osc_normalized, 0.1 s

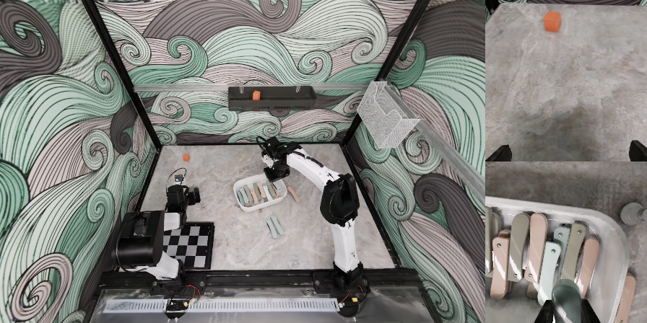R 408 -81 111, 18 9 -98, 43 -90 -1, 22. L 379 332 63, 85 9 -52, 11 -99 1, 93. Camera -125 58 876, 64 0 -76, -1 -100 -1

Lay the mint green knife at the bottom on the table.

[-0.002, 0.002, 0.002, 0.000, 0.000, 0.000, 1.00, 0.000, 0.000, 0.000, 0.000, 0.000, 0.000, -1.00]
